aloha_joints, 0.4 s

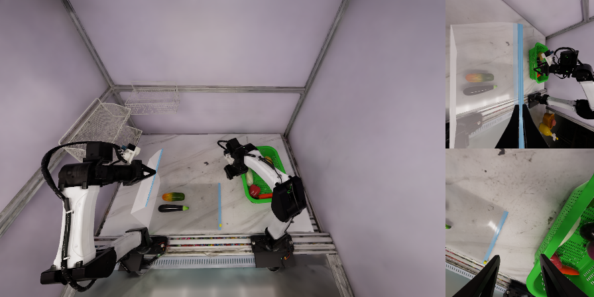R joints 27 98 84 -65 -4 0, 305 -126 153, 11 14 -98, 47 -88 -7, 61. L joints 6 64 91 -89 40 -15, 205 219 351, 42 -60 -68, 2 -75 67, 3. Camera -122 -47 911, 63 -3 -78, -2 -100 2
[0.106, 1.118, 1.583, -1.551, 0.700, -0.259, 0.03, 0.465, 1.702, 1.460, -1.141, -0.076, -0.003, 0.67]

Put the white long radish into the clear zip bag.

[0.101, 1.110, 1.583, -1.552, 0.699, -0.259, 0.00, 0.233, 1.736, 1.527, -1.284, -0.122, -0.037, 0.67]
